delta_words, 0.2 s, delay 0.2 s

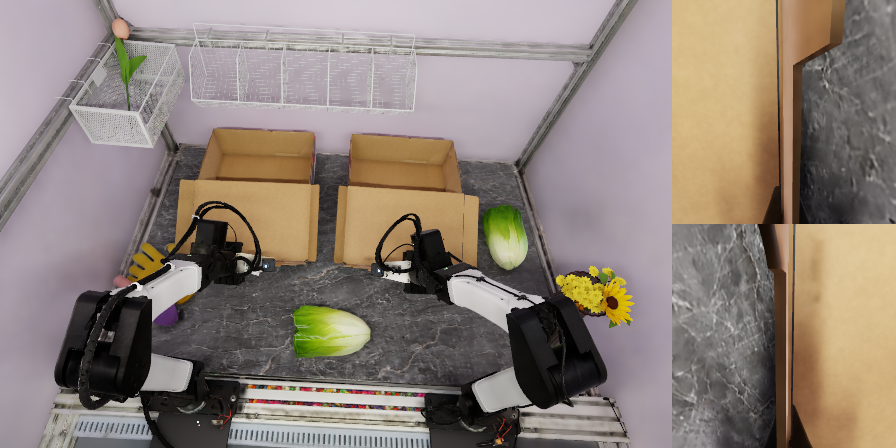R 199 865 433, -18 84 51, 5 -51 86, 2. L -220 861 450, 22 83 51, -3 53 -85, 2. Camera 908, 2 83 55, 100 -2 0

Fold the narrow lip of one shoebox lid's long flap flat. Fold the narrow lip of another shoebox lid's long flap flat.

R close 2 L down 7 near 2 tipnear 1 close 2
